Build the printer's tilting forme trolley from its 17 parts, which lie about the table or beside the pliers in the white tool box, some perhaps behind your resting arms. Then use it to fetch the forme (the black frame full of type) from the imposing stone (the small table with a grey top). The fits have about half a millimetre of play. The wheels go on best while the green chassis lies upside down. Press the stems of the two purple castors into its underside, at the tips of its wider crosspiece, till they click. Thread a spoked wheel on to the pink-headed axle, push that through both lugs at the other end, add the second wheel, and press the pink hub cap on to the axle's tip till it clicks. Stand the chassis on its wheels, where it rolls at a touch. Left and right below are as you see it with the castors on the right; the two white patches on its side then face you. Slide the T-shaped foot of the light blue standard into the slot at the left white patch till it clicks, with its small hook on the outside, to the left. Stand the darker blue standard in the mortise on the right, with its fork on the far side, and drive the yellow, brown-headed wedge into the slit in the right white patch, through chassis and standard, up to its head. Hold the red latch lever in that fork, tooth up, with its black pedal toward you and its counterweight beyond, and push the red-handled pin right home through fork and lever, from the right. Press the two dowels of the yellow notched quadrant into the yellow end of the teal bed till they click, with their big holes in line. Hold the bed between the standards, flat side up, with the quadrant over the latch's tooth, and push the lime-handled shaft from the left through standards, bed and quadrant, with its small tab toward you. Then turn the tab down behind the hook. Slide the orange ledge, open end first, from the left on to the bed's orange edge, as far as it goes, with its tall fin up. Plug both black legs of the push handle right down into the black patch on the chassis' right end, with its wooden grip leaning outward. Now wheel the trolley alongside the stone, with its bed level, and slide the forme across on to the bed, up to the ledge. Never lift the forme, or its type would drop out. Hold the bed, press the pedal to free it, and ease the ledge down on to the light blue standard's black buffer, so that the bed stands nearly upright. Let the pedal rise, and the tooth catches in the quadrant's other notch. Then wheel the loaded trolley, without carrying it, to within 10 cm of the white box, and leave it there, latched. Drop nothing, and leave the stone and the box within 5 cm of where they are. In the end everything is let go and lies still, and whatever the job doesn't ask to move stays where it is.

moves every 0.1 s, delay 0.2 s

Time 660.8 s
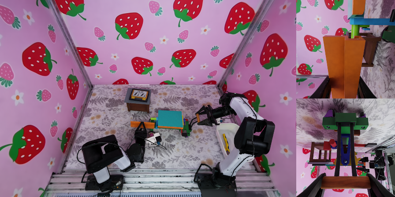C551 R572681358424564505493501400068 L488683350508495600498600505041

hold
hold
L503501499500499500490
L506501499500498500490
L506501499501497500490
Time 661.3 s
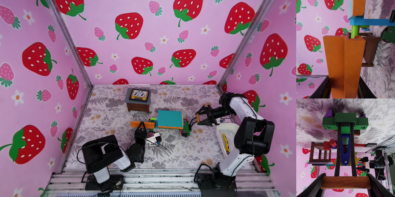C551 R572681358423564505493501400068 L488684350508495600498600505041

L508497499501497498490
L508494500502496497490
L507494501502497497490
L504494501502497498490
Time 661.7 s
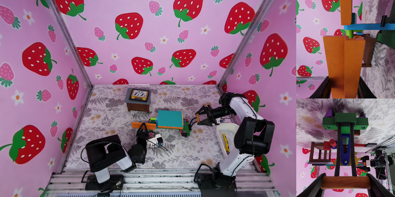C551 R572681358423564505493501400068 L490686349508497600496600504041

L501494501502497498490
L501494501502498498490
L501494501502498498490
L501494501502498498490
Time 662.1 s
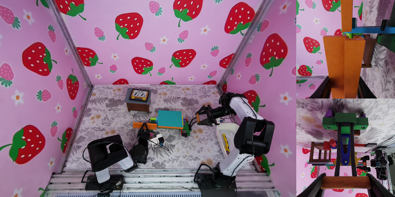C551 R572681358423564505494501400068 L491685349507497600496600504041

L501495501502499498490
L500497500
hold
hold
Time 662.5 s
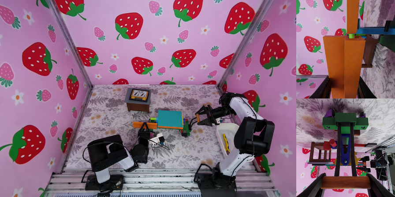C551 R572681358423564505494501400068 L492684349506496600497600505041

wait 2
L500498499501499499490
L501496498
L501496498
L501497499
L501498500
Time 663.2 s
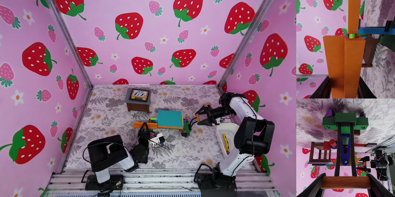C551 R572681358423564505494501400068 L492684349505495600497600505041

L503498500
L504498500
L505499500
L504500500
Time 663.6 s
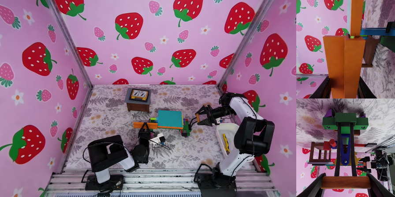C551 R572681358423564505494501400068 L492684349505495600498600505041

L505500500
L506500500
L508500500
L506499499
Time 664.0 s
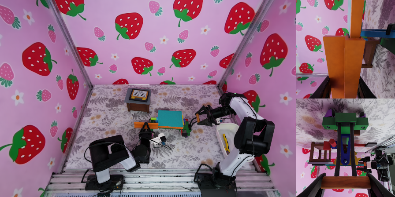C551 R572681358423564505494501400068 L493684349504495600498600505041

L504499499
hold
hold
hold
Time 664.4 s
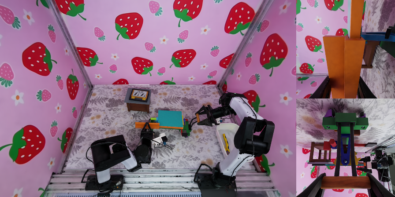C551 R572681358423564505494501400068 L495684349504495600497600505041

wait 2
L508500499
L515500499
L520500499
L520500499
L517501499
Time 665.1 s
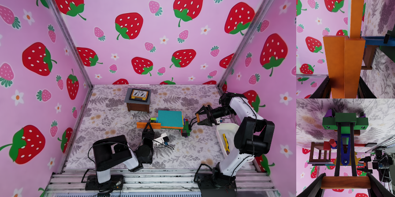C551 R572681358423564505494500400068 L499683349505494600498600506041

L516501498
L516501499
L514501499
R498501498 L514501500
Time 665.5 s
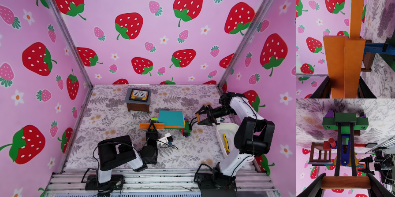C551 R572681359425565506494501400068 L502683348502494600499600506041

R497501497 L516501500499503501490
R497501497 L519501500500503501490
R496501497498501502490 L521501500500504501490
R496501496497501503490 L521501499500505501490
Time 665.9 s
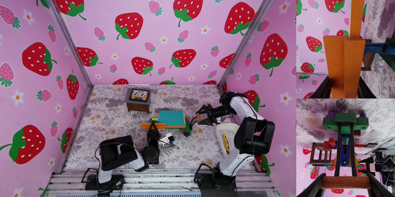C551 R573681359425566506494503400068 L503683348500494600499600506041

R495501496497501503490 L519500499500506502490
R495501496497501503490 L519500499500507502490
R495501496497501503490 L519500498500508502490
R495501496497501503490 L519500498500508502490
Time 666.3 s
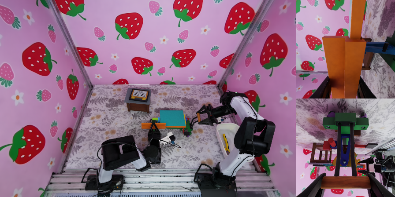C551 R573681359426566507494503400068 L504683348497494600499600506041

R494501496497501503490 L519500499500508502490
R494501496497501503490 L519500499500508502490
R495501496497501503490 L519500499500508502490
R495501496497501503490 L519500498500508502490
R495501496497501503490 L513500500500508502508
R494501496497501503490 L509500500500508502500
R494501496497501503490 L506500501500509502500
R495501496497501503490 L506500501500509502500
R495501496497501503490 L503501501500509502500
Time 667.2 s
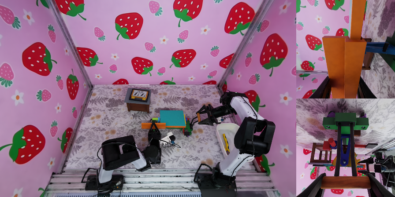C551 R573681359426566506494503400068 L504683348497494600499600506041

R496501497498501503490 L497500501499506501500
R497501498 L493500501499505501500
L491499502499504501500
L493501502499503501500
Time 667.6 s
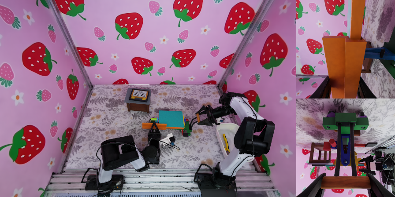C551 R572681358424565505494500400068 L505684348503494600499600506041

L495501501
L497501501
L497501501
L497501501
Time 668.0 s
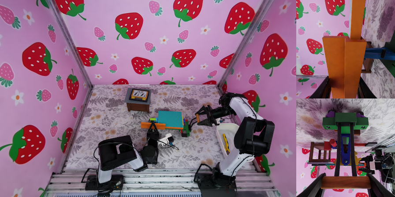C551 R571681358423564505493500400068 L503683348504494600499600506041

L497501501
L498501501
hold
hold
hold
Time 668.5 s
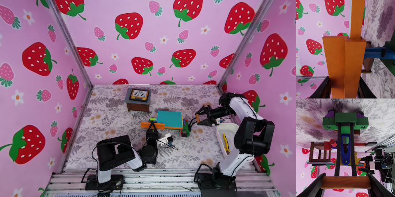C551 R571681358423564505493500400068 L503683348505495600499600505041

hold
hold
hold
hold
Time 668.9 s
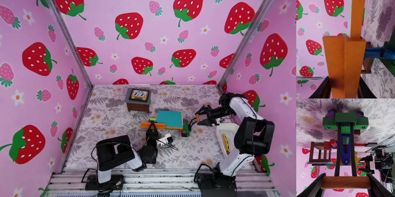C551 R571681358423564505493500400068 L503684348506495600498600505041

hold
L502500499
L505500499
L508500498
L510500499
L512500499
L512500499
L513501498
L514502498
L515502498
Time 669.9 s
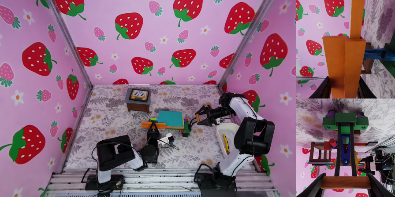C551 R571681358423564505493501400068 L504683349505495600499600505041

L517502498
L518502498
L518501498
L518501498
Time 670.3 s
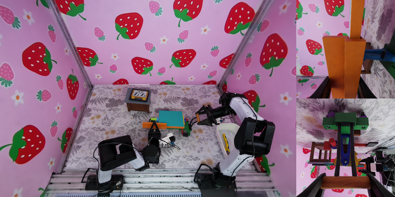C551 R572681359424565506493502400068 L506683349504495600499600505041

L519501497
L520502497
R499500499497500501490 L521502497
R499501498497500501490 L522502497
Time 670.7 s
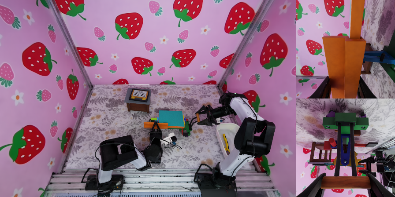C551 R572681359424565507493503400068 L508683348503495600498600505041

R499500498497500502490 L520502497
R498500498497500502490 L521501497
R498501498497500502490 L521501497
R498501498497500502490 L521502497
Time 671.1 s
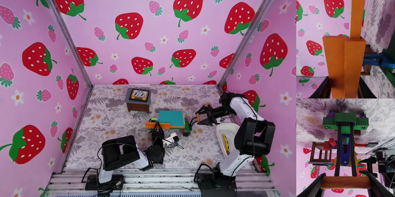C551 R572681359425565507493503400068 L510683348502495600499600505041

R498501498497500502490 L522502496
R498501497496500502490 L523502496501503500500
R498501497496500502490 L522502496501503501500
R498501497496500502490 L522501496501503500500
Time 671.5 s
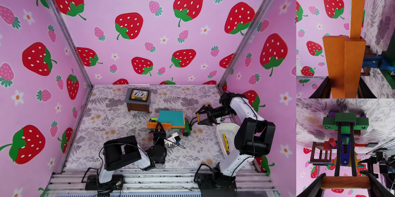C551 R572681359425565507493503400068 L512683348502495600498600505041

R498501497497500502490 L520501496
R498500498497500502490 L518501496
R498501498497500502490 L520501496
R498501497496500502490 L521501496
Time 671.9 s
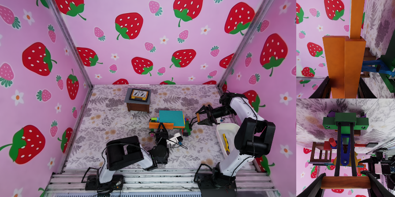C551 R572681359425565507493503400068 L516683348502495600498600505041

R498501497496500502490 L522501496500503501500
R497500497496500502490 L500500500500500500500
R497501497496500502490 L500500500
R497501497496500502490
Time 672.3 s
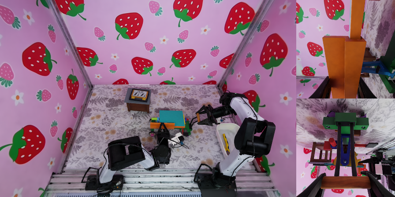C551 R572681359425566507493503400068 L517683348500495600498600505041

R497501497497500502490 L502498499
R497501497497500502490 L502498499
R497501498497500502490 L502498499
R497501498497500502490 L502498499
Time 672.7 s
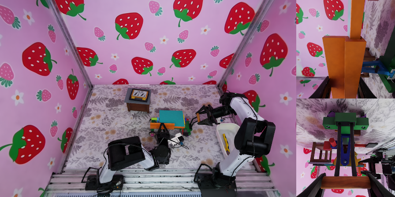C551 R572681359425566507493503400068 L517684348501495600498600505041

R498500498497500502490 L502498499
R498500498 L502498499
R498500498 L501498500
R498500498
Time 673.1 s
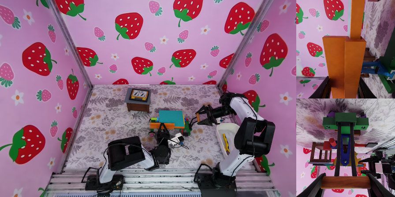C551 R572681359424565507493502400068 L517683348501495600498600505041

R499500498
R499500498 L506498500
R499500498 L510498499
R499500498 L515499499
R499500498 L518500499
R499500498 L521501499
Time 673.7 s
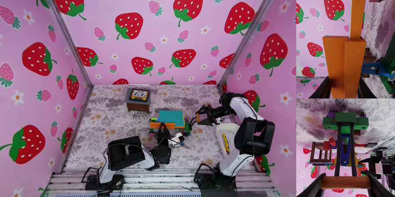C551 R572681359424565506493502400068 L517683348501495600498600505041

R498501497 L524501498
R497501496497500502490 L527502497500503499500
R496501496497500502490 L530502496500504499500
R496501496497499502490 L529502495501506499500
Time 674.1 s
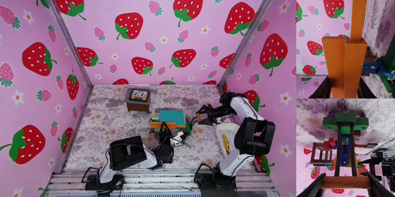C551 R573681359425566507493503400068 L519682349496495600498600505041

R495501496497499502490 L529502495501508499500
R495501495497499503490 L530502494501509499500
R494501495497500503490 L532502493501509499500
R494501495497500503490 L531502493501509499500
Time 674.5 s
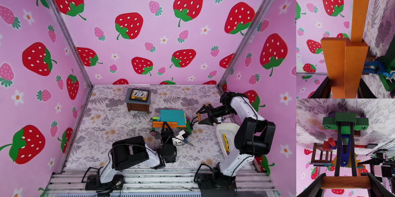C551 R573681360426567507493503400068 L521682349492496600497600504041

R494501495497500503490 L530502493501511499500
R494501495497499503490 L529501493501512499500
R494501495497499503490 L528502493501512499500
R494501495497500503490 L528501493501512499500
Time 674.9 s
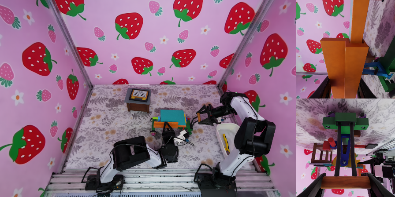C551 R573681360426567507493503400068 L522682349491496600498600504041

R494501496497500503490 L527501494501511499500
R494501496497500503490 L525501495501511500500
R494501496497500503490 L524502495501510500500
R494501496497499503490 L523502496501510500500
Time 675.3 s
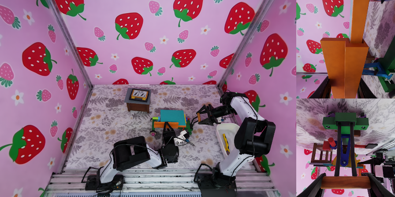C551 R573681359426567507493503400068 L523683349492496600498600504041

R494501496497499503490 L523502496501510500500
R494501496497500503490 L523502495501510500500
R494501496497500503490 L523502495501510500500
R494501496497499503490 L523502496501510500500
R494501496497499503490 L522502496501510499500
R494501496497500503490 L522502496501510499500
R494501496497500503490 L522502496502510499500
R494501496497500503490 L522502496502510500500
R494501496497499503490 L519501496501509500500
R494501496497499503490 L511500497501506500500
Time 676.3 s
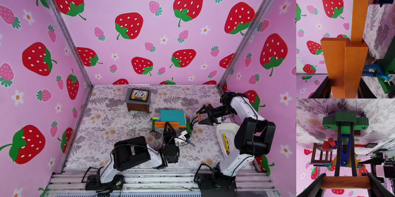C551 R573681359426567507493503400068 L526683349495496600498600504041

R494501496498500503490 L507500498501504500500
R494501496497500503490 L507500498501504500500
R494501496498500503490 L506500498500503500500
R494501496498500503490 L503500499
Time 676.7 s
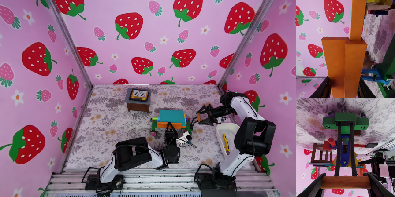C551 R573681359426567507493503400068 L527683349498495600498600505041

R495501497498500503490
R495501497498500503490
R495501497498500503490 L498500500
R495501497498500503490 L498500500
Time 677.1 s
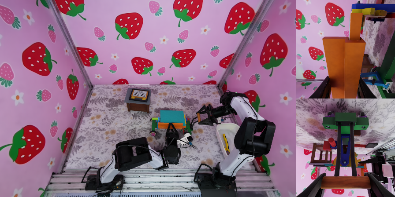C551 R573681359426567507493502400068 L529683348502495600498600505041

R495501497498500503490 L497500501
R495501497498500503490 L496500501
R495501497498500503490 L496500500
R495501497498500503490 L495500500
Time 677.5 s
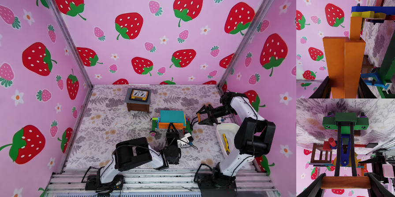C551 R573681359426567507493502400068 L530683348502495600498600505041

R495501497498500503490 L495500501
R495501498498500503490 L494500501
R496501498498500503490 L494500501
R496501498 L494500501
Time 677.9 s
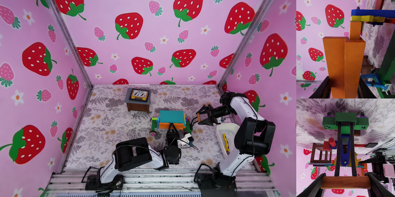C551 R573681359425566506493502400068 L530683348503495600498600505041

R496501498 L494500501
R497501498 L494500501
R497501498 L495500501
R498501498 L495500501
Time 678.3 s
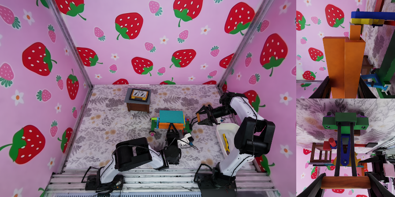C551 R572681359425565506493501400068 L530683348503495600498600505041

R498501498 L496500501
R499501498 L497500501
R499501498 L497500501
R499501498 L497500501
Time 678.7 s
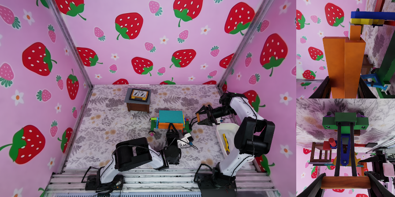C551 R572681359424565506493501400068 L529683348502495600498600505041

R502500499500499499490 L495499502500498500500
R505500500501499497490 L494498502500497500500
R506500501501500497490 L493497502500496500500
R506499501501500497490 L495497501500497500500
R506499501501500497490 L495498501
R506499501501500497490 L495498501
R506499501501500497490 L495498501
R506499501501500497490 L495498501
R505499501 L496498501
R505499501 L496498501
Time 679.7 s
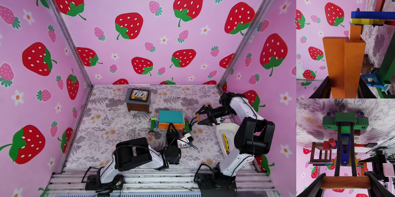C551 R572681359424565506493501400068 L529683348501495600498600505041

R504499501 L497498501
R504499501 L498498500
R502499501 L498499501
R501499501
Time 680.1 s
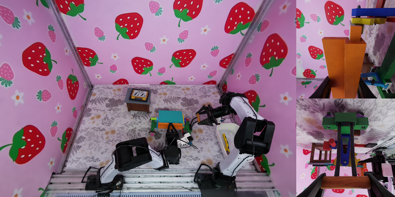C551 R572681359425566505493501400068 L529683348500495600498600505041

R501499501
R501499501
R501499501
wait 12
R500500500501500500524
R500500500500500500524
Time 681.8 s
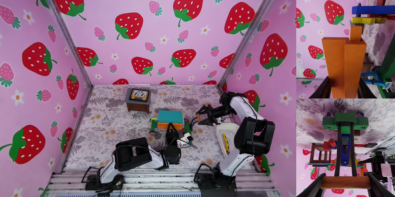C551 R573681359425566505494501400068 L528683348499495600498600505041

R499500500500500500521
R494495500499501505500 L503499499
R492493500499501507500 L506499497
R491492500499501508500 L507499497501503499500
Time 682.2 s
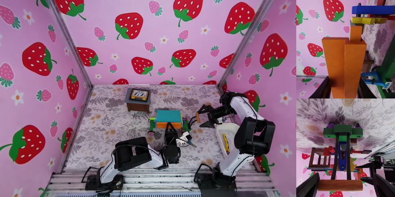C551 R575683358430571504495502400090 L526683349496496600498600504041

R491492501499501508500 L507499497501503499500
R491492501499501508500 L506499498501503499500
R491493500499501507500 L506500499
R493495499499501506500 L506500499
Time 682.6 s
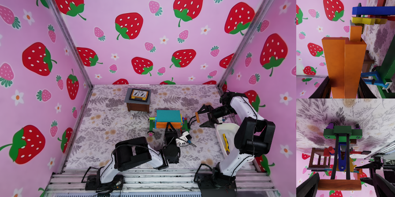C551 R575683359429571505495502400090 L526683349495495600498600504041

R495497499499501505500 L505500499
R497499499499501503500 L505500499
R498500499 L505501499
R499502498 L504501499
